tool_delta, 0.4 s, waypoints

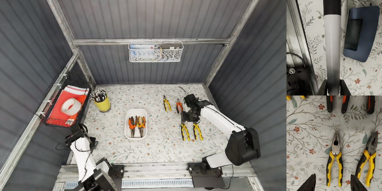R 303 770 388, 1 98 18, 100 -1 2, 51. L -342 783 192, -16 99 1, 10 0 99, 16. Camera 884, -1 78 62, 100 1 0

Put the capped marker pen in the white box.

R500500500500500500501 L426554468494497547484
